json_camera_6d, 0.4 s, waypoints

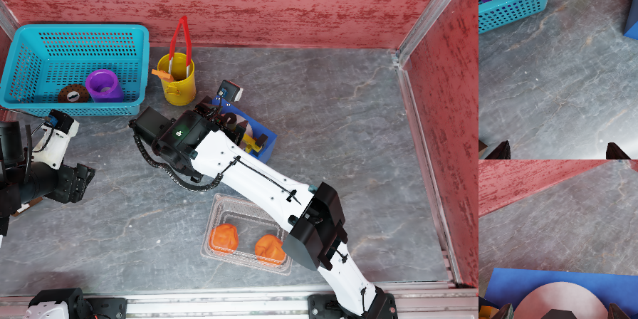R -17 -89 743, 45 -46 77, 84 51 -18, 59. L -318 16 669, 13 -17 98, 94 32 -7, 62. Camera 851, 6 -39 -92
{"right": {"position": [-0.017, -0.089, 0.743], "rotation": [0.308, -0.724, -0.618, 0.840, 0.511, -0.180], "gripper": 0.059}, "left": {"position": [-0.318, 0.016, 0.669], "rotation": [0.302, -0.932, -0.199, 0.944, 0.322, -0.073], "gripper": 0.062}}

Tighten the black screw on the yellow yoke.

{"right": {"position": [-0.029, -0.081, 0.691], "rotation": [0.284, -0.743, -0.606, 0.887, 0.444, -0.129], "gripper": 0.060}, "left": {"position": [-0.318, 0.017, 0.669], "rotation": [0.305, -0.929, -0.210, 0.943, 0.325, -0.072], "gripper": 0.063}}
